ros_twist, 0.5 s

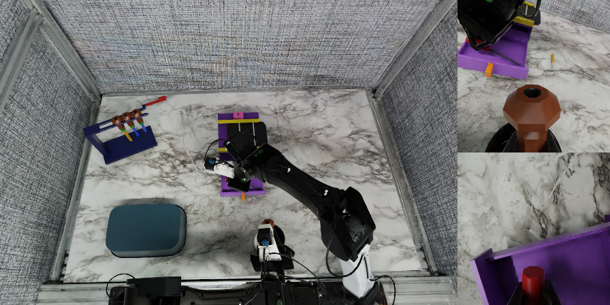R 343 35 66, 8 34 -94, 97 -25 0, 15. L 157 -67 136, 90 -9 -43, 3 -96 27, 20. Camera 32 49 914, 44 -1 -90, -2 -100 0

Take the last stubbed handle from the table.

right_twist: {linear: {x: -0.001, y: -0.001, z: -0.028}, angular: {x: 0.00, y: 0.00, z: 0.00}}
right_gripper: {position: 0.000}
left_twist: {linear: {x: 0.000, y: 0.000, z: 0.000}, angular: {x: 0.00, y: 0.00, z: 0.00}}
left_gripper: {position: 0.000}
